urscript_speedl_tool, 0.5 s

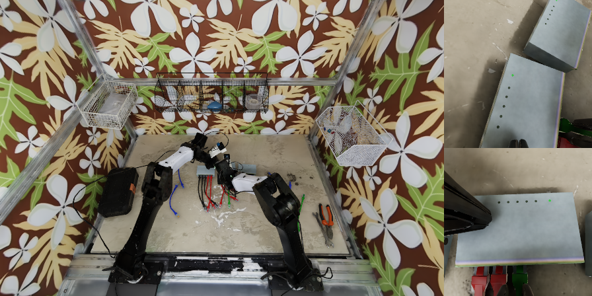R 9 856 547, -5 75 66, 100 2 5, 13. L -24 847 606, 73 68 4, 30 -27 -91, 0. Camera 886, -1 76 65, 100 2 0

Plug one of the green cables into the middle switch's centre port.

speedl(in_tool([0.029, 0.018, -0.080, -0.03, 0.00, 0.02]), a=5) # right
rq_move(222) # right
speedl(in_tool([0.019, 0.005, -0.014, 0.00, 0.05, 0.03]), a=5) # left
rq_move(255) # left
